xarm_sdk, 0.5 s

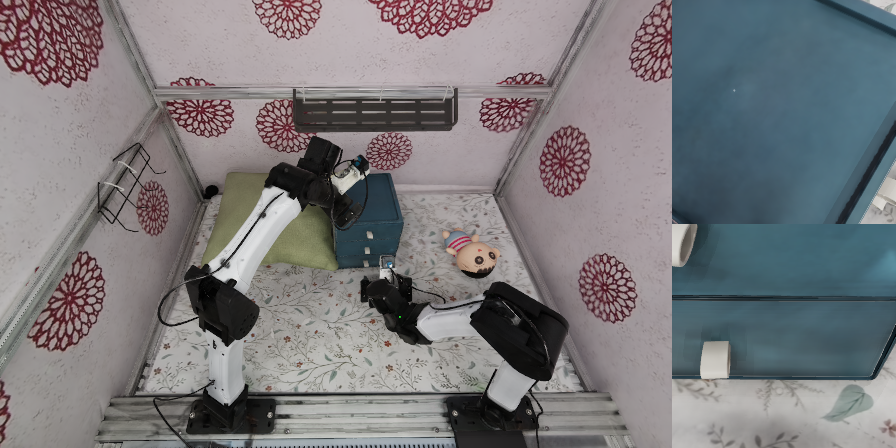R 334 -77 76, 88 4 -47, 5 -100 1, 92. L 425 33 307, 49 -45 -75, -79 -59 -17, 93. Camera -128 58 885, 64 0 -77, -1 -100 -1
right.set_servo_cartesian([333.5, -77.1, 75.5, 178.7, -62.0, 4.2])
right.set_gripper_position(841)
left.set_servo_cartesian([424.7, 33.1, 307.0, -167.4, -40.1, -61.7])
left.set_gripper_position(843)

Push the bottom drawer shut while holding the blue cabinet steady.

right.set_servo_cartesian([333.7, -76.8, 76.0, 178.9, -62.1, 4.1])
right.set_gripper_position(850)
left.set_servo_cartesian([423.3, 34.0, 305.1, -167.7, -39.6, -61.4])
left.set_gripper_position(848)
